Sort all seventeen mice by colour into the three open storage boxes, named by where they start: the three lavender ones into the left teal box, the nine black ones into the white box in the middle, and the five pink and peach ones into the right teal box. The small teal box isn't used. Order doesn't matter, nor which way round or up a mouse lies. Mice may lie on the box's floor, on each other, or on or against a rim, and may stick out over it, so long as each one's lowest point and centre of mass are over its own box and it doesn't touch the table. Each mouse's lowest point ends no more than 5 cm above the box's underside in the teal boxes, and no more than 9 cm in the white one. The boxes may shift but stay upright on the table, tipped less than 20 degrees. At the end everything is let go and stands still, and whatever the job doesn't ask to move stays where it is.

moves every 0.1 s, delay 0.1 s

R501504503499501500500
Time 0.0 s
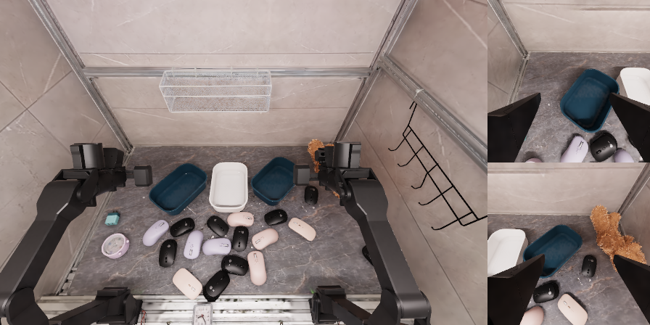C550 R559630354498564577600501503086 L409632353500565576600499500087

R505515510495502501500
R510530519490505502500
R515545525485507502500
R519556528482509502500
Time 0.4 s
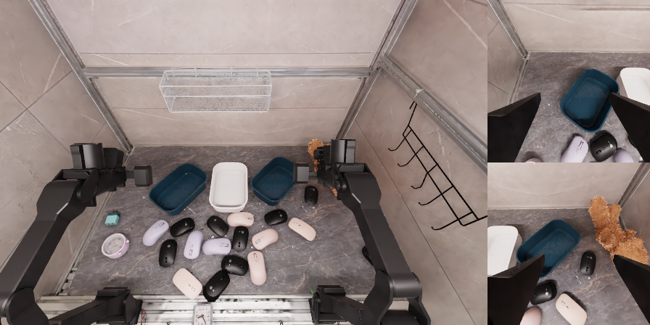C550 R562638359500571571600501499086 L409632353500565576600499500087

R521565527480510502500
R523571523480511503500
R523573517480511503500
R522569511482510503500
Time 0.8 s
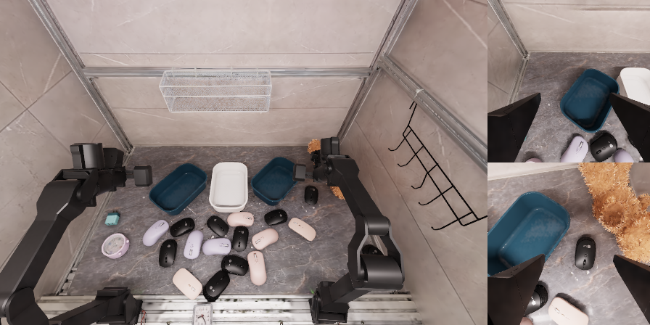C550 R570665369506588548599502484086 L409632353500565576600499500087

R519561505484509502500
R515547501488507501500
R509529500493504501500
R503511500497502501500
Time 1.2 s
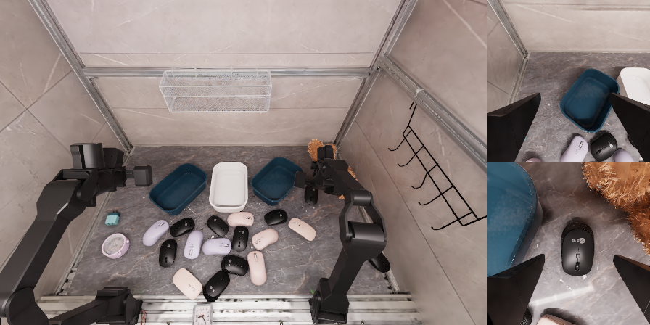C550 R576687370508596528596500473086 L409632353500565576600499500087

R501502501
hold
hold
hold
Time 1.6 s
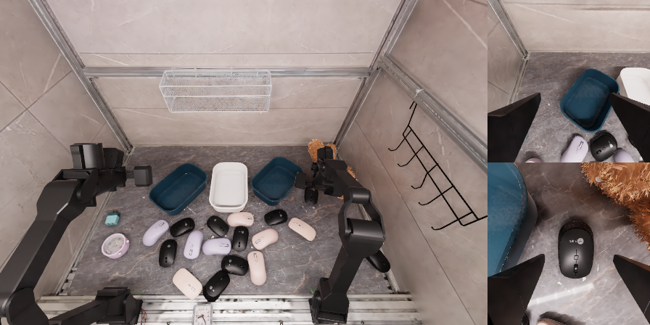C550 R577689370508596527596499472086 L409632353500565576600499500087

hold
R499510501
R499530500
R499536498
R499522497
R500505499
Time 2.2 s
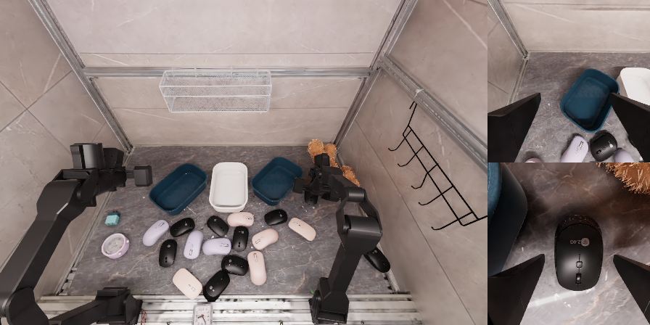C550 R577698370508596527596500472086 L409632353500565576600499500087

hold
hold
hold
R500500500500500500460
R500500500500500500460
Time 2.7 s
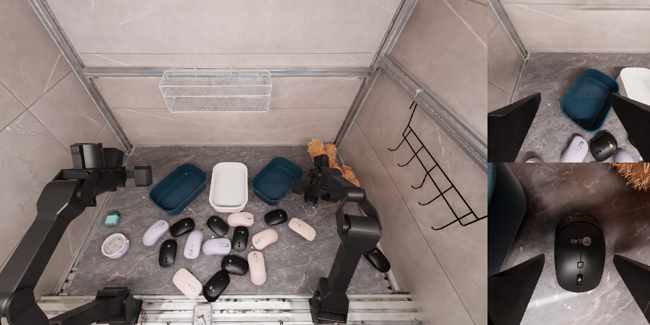C550 R577699370508596527596500472079 L409632353500565576600499500087

R500500500500500500474
R500499500500500500491
R500500500500500500492
R500499501500500500492
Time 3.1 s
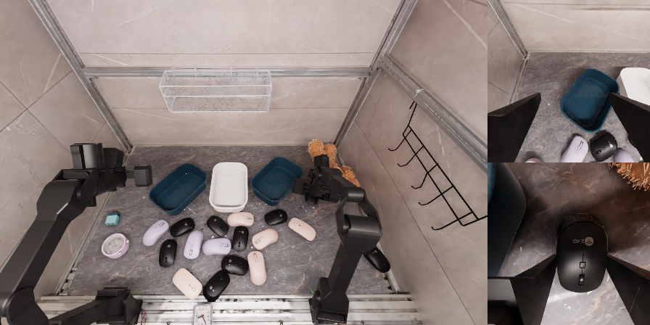C550 R577699370508596527596500472055 L409632353500565576600499500087

R500493501
R500488500
R500485500
R500484500
R500484500
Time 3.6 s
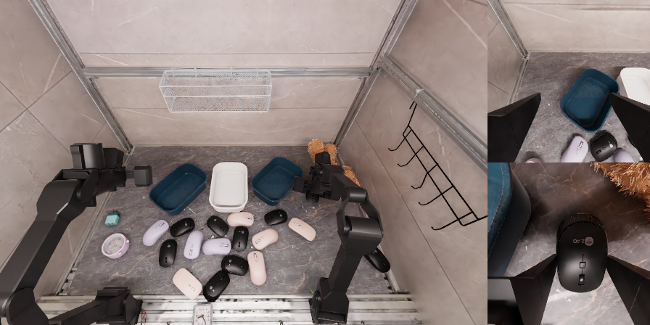C550 R577694370508596526596500472055 L409632353500565576600499500087

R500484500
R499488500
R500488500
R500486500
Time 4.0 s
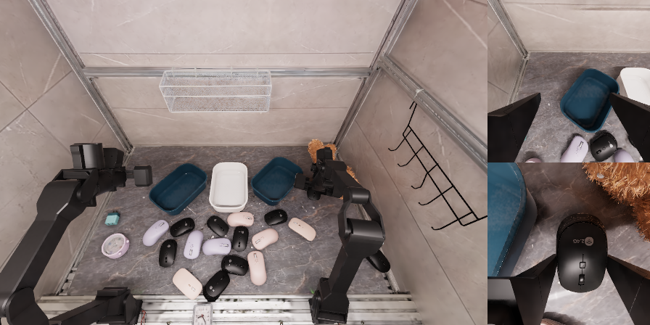C550 R577689370508596526596500472055 L409632353500565576600499500087

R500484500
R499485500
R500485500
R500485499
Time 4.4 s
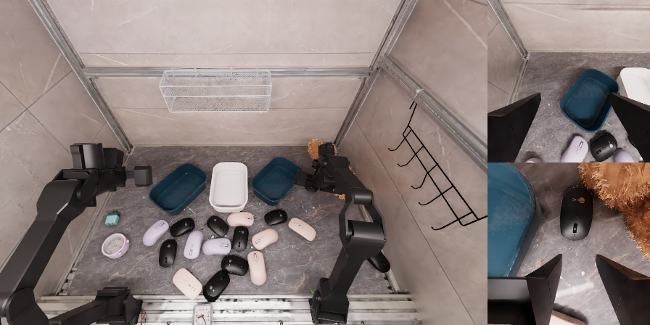C550 R577683370508596527596500472045 L409632353500565576600499500087

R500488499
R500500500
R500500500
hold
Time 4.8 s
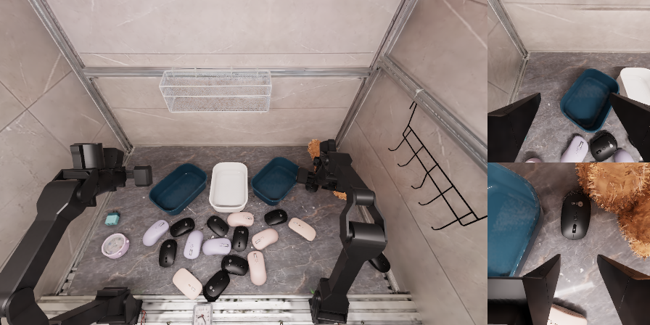C550 R577680370508596527596500472045 L409632353500565576600499500087

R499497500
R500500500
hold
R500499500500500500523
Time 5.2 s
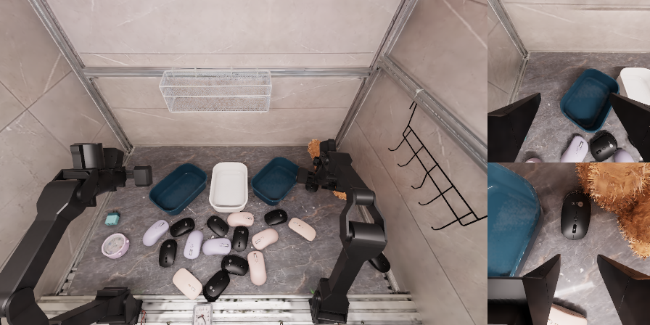C550 R577679370508596527596500472045 L409632353500565576600499500087

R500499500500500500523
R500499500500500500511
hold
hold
